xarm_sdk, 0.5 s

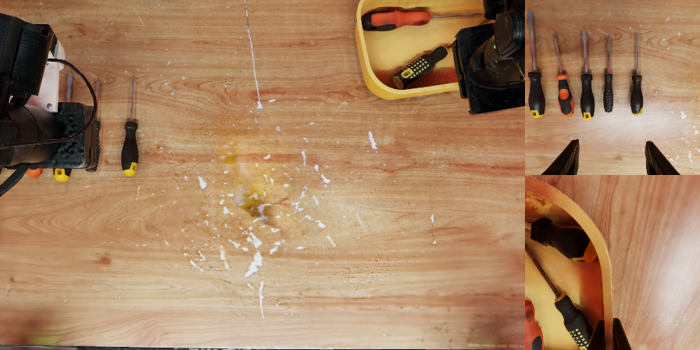R 408 -277 62, 13 -8 -99, -98 -17 -12, 5. L 308 241 137, 21 0 -98, 0 -100 0, 59. Camera 159 4 757, 17 0 -99, 1 -100 0
right.set_servo_cartesian([408.3, -277.1, 62.1, -173.2, -5.9, -80.8])
right.set_gripper_position(50)
left.set_servo_cartesian([308.1, 241.3, 136.8, 180.0, -12.0, 0.0])
left.set_gripper_position(536)

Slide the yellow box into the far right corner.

right.set_servo_cartesian([456.7, -333.6, 75.4, -170.9, -4.6, -86.8])
right.set_gripper_position(0)
left.set_servo_cartesian([308.2, 241.1, 137.0, 180.0, -12.0, 0.0])
left.set_gripper_position(542)
